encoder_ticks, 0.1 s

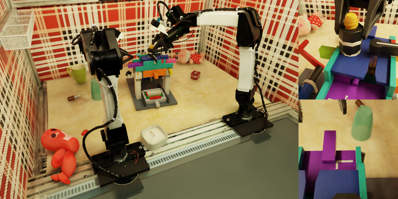R joints 28 101 94 -40 -43 -38, 356 9 268, 14 83 -54, 99 -15 2, 33. L joints -1 93 72 -36 75 56, 344 140 263, 12 -97 -22, -99 -12 -1, 50. Camera -517 394 640, 75 -32 -58, -39 -92 0
2361,3198,3119,1598,1561,1620,33,2039,3102,2871,1638,2899,2690,50

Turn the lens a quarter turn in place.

2384,3147,3036,1691,1637,1715,0,2039,3102,2871,1638,2899,2690,50
